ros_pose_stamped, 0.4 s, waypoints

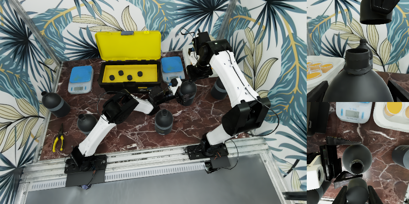R 295 -263 240, 27 4 -96, 15 -99 0, 29. L 316 -258 135, 19 -96 20, -98 -20 0, 89. Camera -181 -28 852, 51 -4 -86, -10 -99 -2
right_pose: {position: {x: 0.2949, y: -0.2626, z: 0.2395}, orientation: {x: -0.988, y: -0.073, z: -0.138, w: 0.009}}
right_gripper: {position: 0.0289}
left_pose: {position: {x: 0.3162, y: -0.2578, z: 0.1353}, orientation: {x: 0.487, y: -0.400, z: 0.601, w: 0.491}}
left_gripper: {position: 0.0891}

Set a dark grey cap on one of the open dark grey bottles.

right_pose: {position: {x: 0.2931, y: -0.2632, z: 0.2383}, orientation: {x: -0.989, y: -0.073, z: -0.131, w: 0.009}}
right_gripper: {position: 0.0241}
left_gripper: {position: 0.0840}
